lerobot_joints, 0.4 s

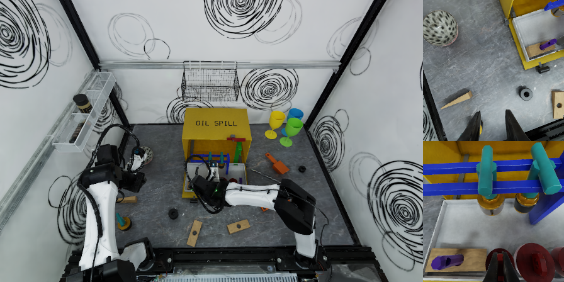R joints 62 114 76 -23 44 52, 313 44 100, 78 -1 -63, -2 -100 -1, 6. L joints 17 64 67 -71 16 33, 240 327 230, 44 -16 -88, -34 -94 0, 28. Camera -119 63 901, 64 -2 -77, -1 -100 1
{"right_j1.pos": 61.6, "right_j2.pos": 114.3, "right_j3.pos": 76.5, "right_j4.pos": -23.1, "right_j5.pos": 44.0, "right_j6.pos": 52.0, "right_grip.pos": 6, "left_j1.pos": 17.0, "left_j2.pos": 63.6, "left_j3.pos": 67.1, "left_j4.pos": -70.5, "left_j5.pos": 16.4, "left_j6.pos": 32.6, "left_grip.pos": 31}

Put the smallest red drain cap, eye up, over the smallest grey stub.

{"right_j1.pos": 61.2, "right_j2.pos": 115.7, "right_j3.pos": 75.4, "right_j4.pos": -21.2, "right_j5.pos": 43.2, "right_j6.pos": 51.4, "right_grip.pos": 0, "left_j1.pos": 17.0, "left_j2.pos": 63.6, "left_j3.pos": 67.1, "left_j4.pos": -70.5, "left_j5.pos": 16.4, "left_j6.pos": 32.6, "left_grip.pos": 31}
